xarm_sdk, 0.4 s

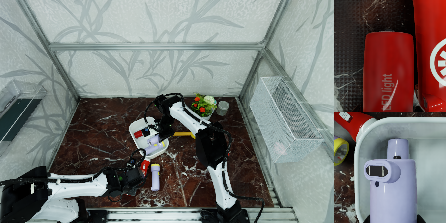R 340 -17 120, -16 34 -93, 87 49 3, 36. L 147 117 18, 36 -6 -93, -24 -97 -3, 46. Camera -119 -62 880, 64 0 -77, 0 -100 -1
right.set_servo_cartesian([340.0, -16.8, 120.3, 177.9, -22.0, 120.5])
right.set_gripper_position(329)
left.set_servo_cartesian([147.1, 116.6, 18.2, -178.2, -21.1, -14.3])
left.set_gripper_position(423)

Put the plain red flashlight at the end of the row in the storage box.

right.set_servo_cartesian([386.8, 37.5, 111.3, 171.7, -21.5, 121.3])
right.set_gripper_position(0)
left.set_servo_cartesian([147.1, 112.9, 18.2, -179.2, -21.0, -14.4])
left.set_gripper_position(0)
